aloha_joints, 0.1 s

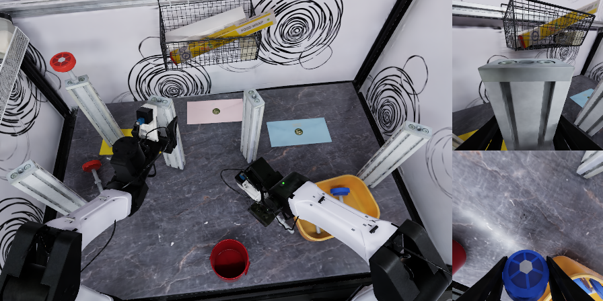R joints 38 98 65 -45 4 -9, 278 -100 74, 21 8 -98, 72 -69 10, 58. L joints -14 96 48 45 3 1, 482 178 239, 96 -29 -6, -29 -96 0, 61. Camera 15 4 865, 50 1 -87, -1 -100 -1
[-0.250, 1.673, 0.835, 0.779, 0.049, 0.010, 0.65, 0.672, 1.705, 1.130, -0.790, 0.063, -0.159, 0.62]

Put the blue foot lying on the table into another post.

[-0.251, 1.627, 0.849, 0.788, 0.049, 0.004, 0.42, 0.669, 1.656, 1.182, -0.842, 0.091, -0.159, 0.42]
